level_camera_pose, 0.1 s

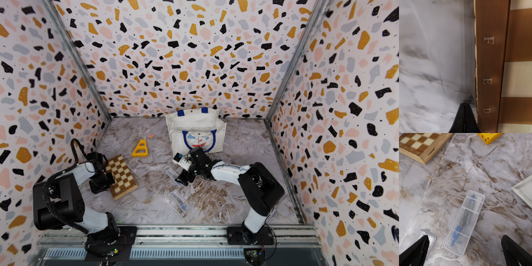R -80 805 418, -69 69 20, 38 11 92, 88. L -466 867 359, -14 99 5, 83 9 55, 0. Camera 884, 1 76 65, 100 -2 0
R480701355431569520538511592088 L384717340486599505583509555000

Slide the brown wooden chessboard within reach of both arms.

R455701353414551509507495600088 L388716342485599504577509563000
